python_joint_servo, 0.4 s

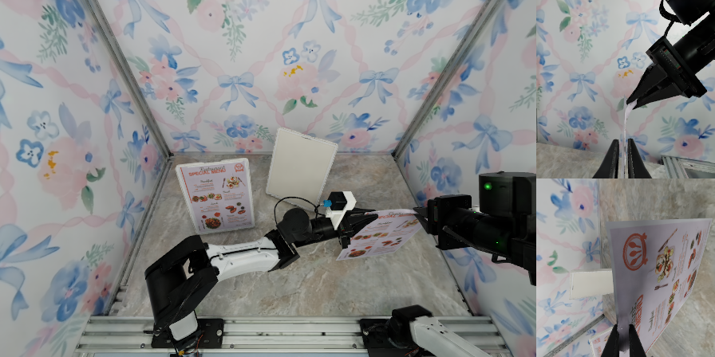R joints 11 57 93 -83 2 92, 206 -276 358, 68 9 -72, -72 -9 -69, 8. L joints -60 101 61 58 20 -10, 210 -172 336, 15 -95 29, -99 -13 8, 8. Camera -51 74 797, 63 0 -78, 0 -100 0
right.servo_j([0.185, 0.994, 1.629, -1.442, 0.033, 1.598])
right.gripper.move(0.008)
left.servo_j([-1.046, 1.763, 1.064, 1.013, 0.353, -0.181])
left.gripper.move(0.008)

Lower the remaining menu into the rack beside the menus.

right.servo_j([0.185, 0.994, 1.629, -1.442, 0.043, 1.598])
right.gripper.move(0.000)
left.servo_j([-1.050, 1.770, 1.070, 1.002, 0.339, -0.180])
left.gripper.move(0.000)
